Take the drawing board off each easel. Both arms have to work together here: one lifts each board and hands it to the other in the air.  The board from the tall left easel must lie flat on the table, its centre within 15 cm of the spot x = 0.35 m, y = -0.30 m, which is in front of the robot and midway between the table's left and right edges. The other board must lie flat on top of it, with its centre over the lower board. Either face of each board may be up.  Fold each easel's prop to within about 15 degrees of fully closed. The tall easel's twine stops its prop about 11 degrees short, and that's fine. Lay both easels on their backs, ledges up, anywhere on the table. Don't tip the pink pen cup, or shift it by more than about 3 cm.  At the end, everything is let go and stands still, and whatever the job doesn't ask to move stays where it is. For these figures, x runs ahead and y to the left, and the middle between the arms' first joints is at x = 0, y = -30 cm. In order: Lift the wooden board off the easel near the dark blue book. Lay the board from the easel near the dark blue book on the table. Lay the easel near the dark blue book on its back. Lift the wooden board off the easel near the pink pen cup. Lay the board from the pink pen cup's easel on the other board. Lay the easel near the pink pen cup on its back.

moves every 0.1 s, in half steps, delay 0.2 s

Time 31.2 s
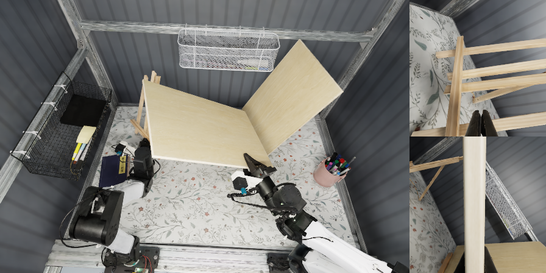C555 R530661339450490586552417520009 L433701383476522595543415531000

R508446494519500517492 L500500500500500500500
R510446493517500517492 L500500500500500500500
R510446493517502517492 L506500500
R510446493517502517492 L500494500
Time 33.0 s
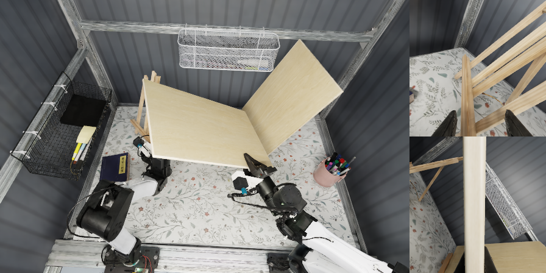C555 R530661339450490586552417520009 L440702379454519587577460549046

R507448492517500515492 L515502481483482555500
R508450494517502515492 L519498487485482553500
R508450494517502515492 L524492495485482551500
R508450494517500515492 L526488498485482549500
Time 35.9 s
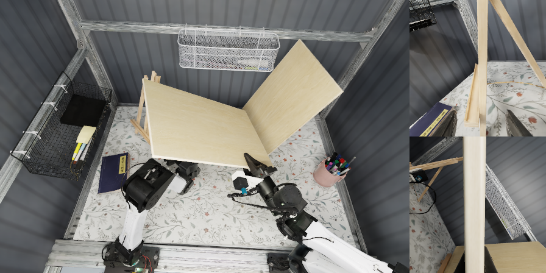C555 R530661339450489586552417520009 L455705382432501573569534564046

R508452494517500517492 L445502547
R508452494517500517492 L457506545496504500500
R508452494517500517492 L480504531498506498460
R508452494517500517492 L493508520498508500460
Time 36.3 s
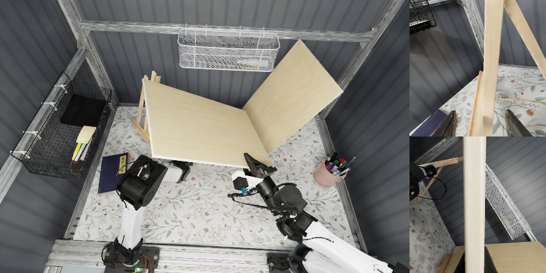C555 R530661339450489586552417520009 L446702389428502569566534568046

R508452494517500517492 L501510512496506500475
R507452492517500517492 L500508508498504498488
R507450492517500517492 L500508508498504498488
R507450492517500517492 L498508506500504498488
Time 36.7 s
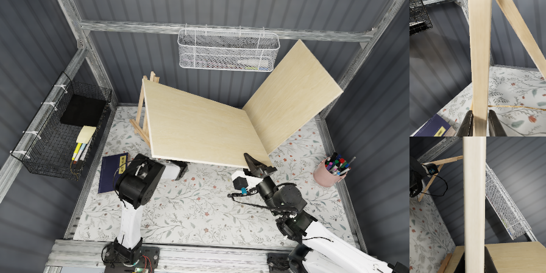C555 R530661339450490586552417520009 L445702391429503570566534566012

R507450492517500517492 L496472504
R507450492517500517492 L496436504500504500490
R508450494517500517492 L480432503489504511490
R510450493517500517492 L466432500479502521490
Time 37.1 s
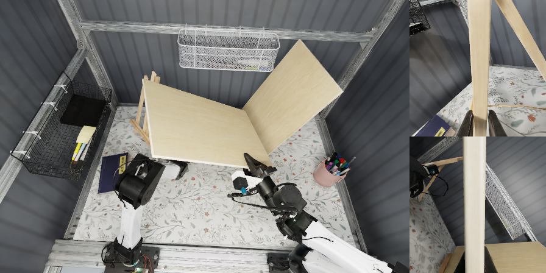C555 R530661339450490586552417520009 L446701391430504571567537564012

R507450492517500517492 L456436501474502532490
R507450492517500517492 L452444497468504538490
R507450492517500517492 L454450495465504542490
R510450493517500517492 L452450495463504544490
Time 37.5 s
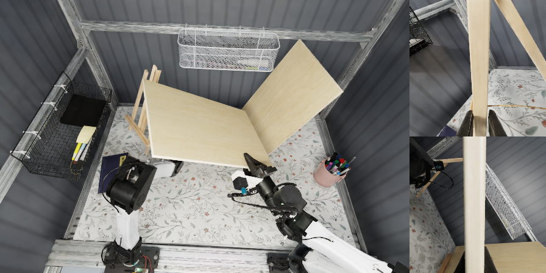C555 R530661339450490586552417520009 L440694393431505572563551558012

R507450492517500517492 L452452497465504544490
R507450492517500517492 L450458497465504544490
R507450492517500515492 L454466499465504544490
R510450493517502515492 L458476501461504545490
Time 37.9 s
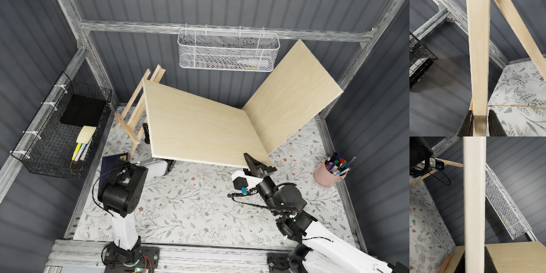C555 R530661339450490586552417520009 L432690393432505573552573545012

R508450494517500515492 L476484505461508546490
R507450492517500515492 L491490509459512549490
R510450493517502515492 L519492515461520548490
R507450492517500515492 L537490518463524548490
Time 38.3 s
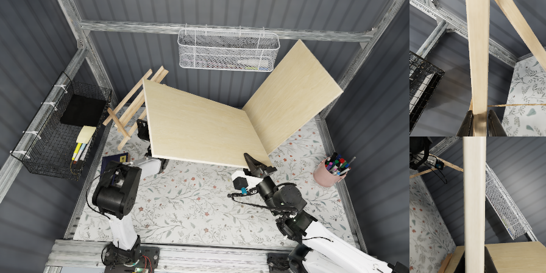C555 R530661339450490586552417520009 L429687396435503576540586531012

R510450493517502515492 L557482521471530546490
R510450493517502515492 L574472526479534543490
R508450494517500515492 L572490528484532539490
R510450493517502515492 L564510528488528533490
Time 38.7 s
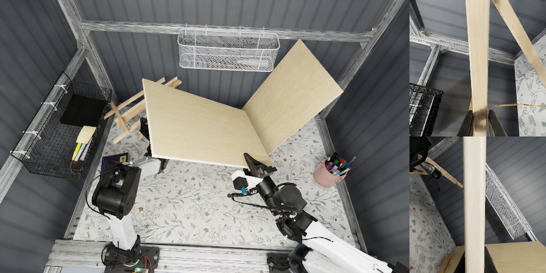C555 R530661339450490586552417520009 L434689399444506583522597507012

R508450494517500515492 L538538528488518525490
R507450492517500515492 L520552525489510519490
R510450493517502515492 L509542521493504512490
R507450492517500515492 L507540518497502510490
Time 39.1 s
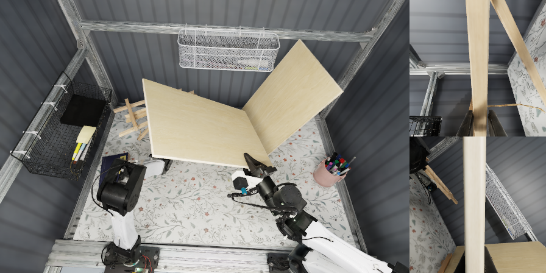C555 R530661339450490586552417520009 L441699402454512588508599491012

R508452494517500515492 L507538516498502508490
R508452494517500515492 L505522514502500506490
R507450492517500515492 L505520510504500504490
R507452492517500515492 L502530506502498500490
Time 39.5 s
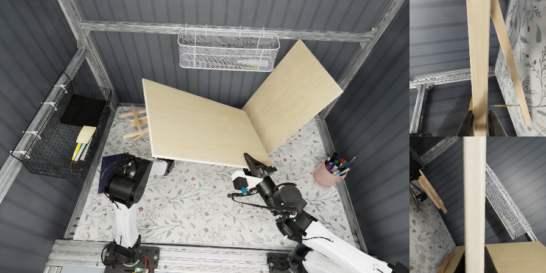C555 R530661339450490586552417520009 L443709404456517588501598482012

R507452492517500515492 L502538504502498500490
R508452494517500515492 L502528502502498500490
R508452494517500515492 L502510502508498498490
R507452492517500515492 L502496504512498495490
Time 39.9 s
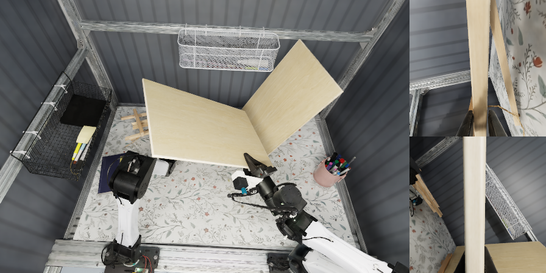C555 R530661339450490586552417520009 L443718404456521587499597476012

R505452492517500515492 L502496502512498495490
R507452492517500515492 L504498502512498495490
R508452494517500515492 L504498502512498495490
R508452494517500515492 L502502500510498495490
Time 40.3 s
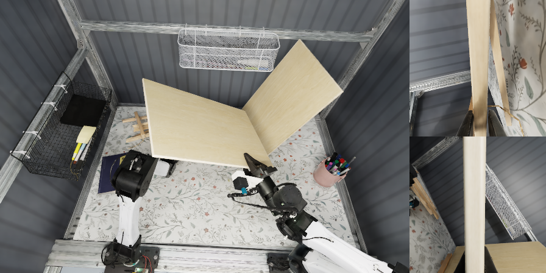C555 R530661339450489586553417520009 L443720404456521587500597476012

R506454494517500515492 L502504500510498497490
R505452492517500515492 L502502500508498498535
R506454494517500515492 L502500500508498500535
R508452494517500515492 L500496500506498500526
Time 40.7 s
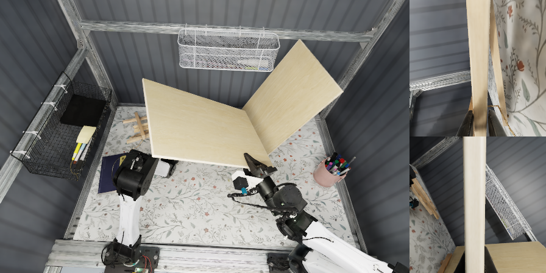C555 R530661339450489586552417520009 L443722404456521587501597477020

R508452494517500515492 L500494500506498500500
R505452492517500517492 L500494500506498500500
R505452492517500517492 L500494500506498500500
R508452494517500517492 L500494498506498500500
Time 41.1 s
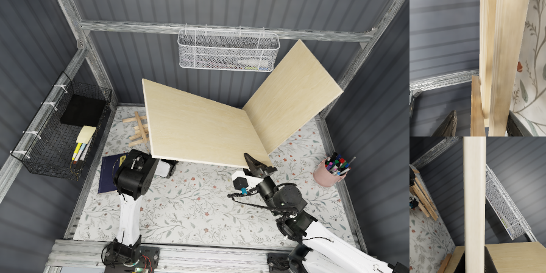C555 R530661339450489586552417520009 L443722404456521587501597477046

R510452495517502517492 L500496498
R508452494517502517492
R508452494517500517492
R510452495517502517492
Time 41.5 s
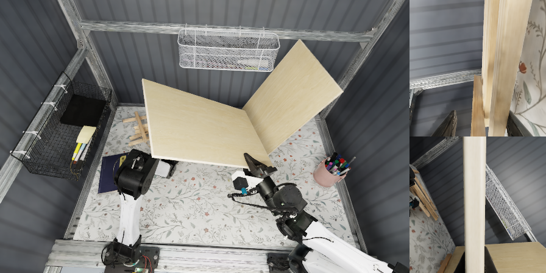C555 R530661339450489586552417520009 L443721405456518588502598480046

R510454495517502517492 L500504498
R508454494517500515492 L500504498
R508454494515502515492 L498504498
R508454494515500515492 L498504498
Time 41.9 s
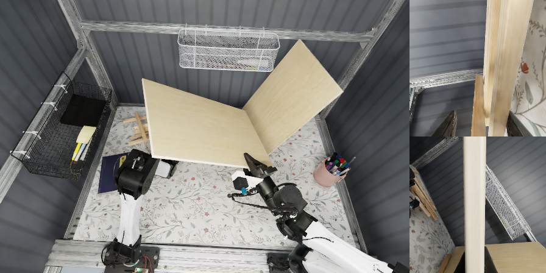C555 R530660339450489586552417520009 L443721405456518588502598481046

R508454494515500515492 L498504498
R508454494517500515492 L498504498
R508454494515500515492
R508454494515500515492
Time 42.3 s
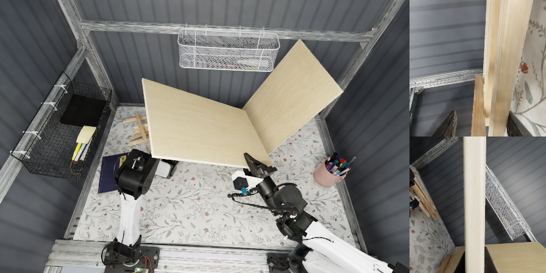C555 R530660339450489586552417520009 L443721404456518588502598481046

R508454494515500515492
R505454492517500515492
R505454492515500515492
R508454494515500515492
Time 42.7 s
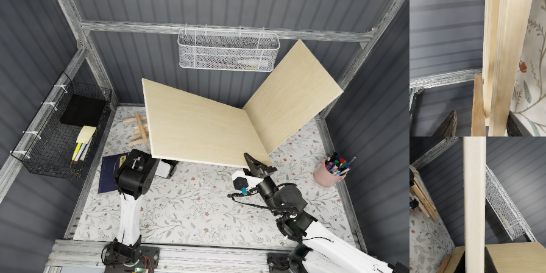C555 R530660339450489586552417520009 L443721404456518588502598480046

R510454495515502515492
R508454494515502515492
R508454494517500515492
R508454494517500515492
R508454494517500515492
